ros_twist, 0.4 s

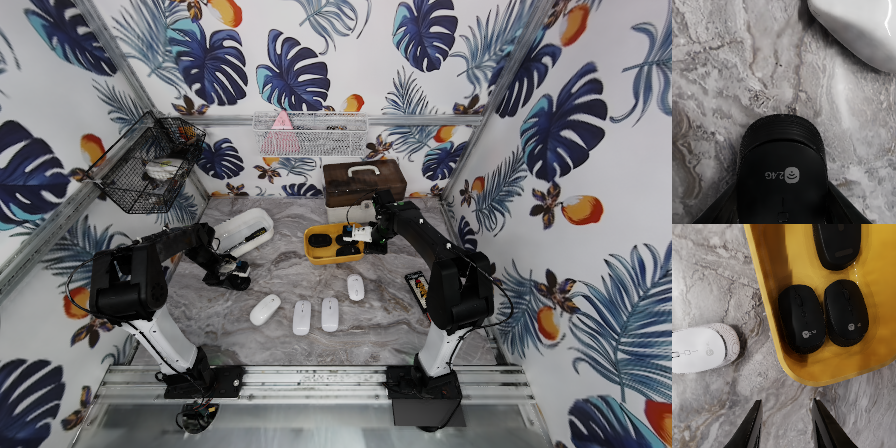R 380 -168 128, 17 30 -94, 98 -11 14, 35. L 300 303 38, -10 -35 -93, -99 14 5, 59. Camera -56 -62 796, 63 0 -78, 0 -100 0

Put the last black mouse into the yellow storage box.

right_twist: {linear: {x: -0.057, y: -0.277, z: 0.014}, angular: {x: 0.01, y: 0.16, z: -0.92}}
right_gripper: {position: 0.041}
left_twist: {linear: {x: 0.117, y: -0.233, z: 0.130}, angular: {x: -0.15, y: 0.01, z: 0.22}}
left_gripper: {position: 0.019}
